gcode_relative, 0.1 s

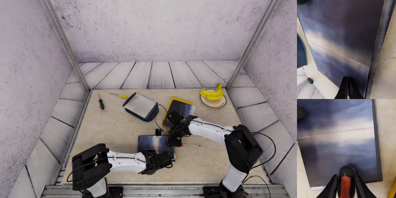R 256 -52 53, 2 30 -95, 99 -15 -3, 29. L 189 71 35, 60 4 -80, -80 2 -60, 0. Camera -130 58 880, 66 1 -75, 0 -100 -2

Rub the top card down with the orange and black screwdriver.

T1 G91 G1 X3.1 Y-0.7 Z11.1 A2.4 B-1.7 C0.9 S0.0
T2 G91 G1 X-0.9 Y2.3 Z1.1 A0.7 B0.2 C0.0 S0.0
